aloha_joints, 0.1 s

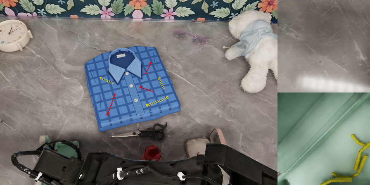R joints 74 121 84 -26 -2 27, 131 173 26, 8 44 -90, 74 -63 -24, 1. L joints 12 41 42 -68 1 3, 159 334 135, 38 6 -92, 14 -99 -1, 14. Camera 1 -3 702, 52 -1 -85, 0 -100 1
[0.205, 0.723, 0.739, -1.181, 0.021, 0.050, 0.15, 1.298, 2.104, 1.469, -0.449, -0.033, 0.478, 0.01]

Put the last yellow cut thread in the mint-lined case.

[0.205, 0.723, 0.739, -1.181, 0.021, 0.050, 0.15, 1.300, 2.109, 1.481, -0.438, -0.026, 0.477, 0.15]
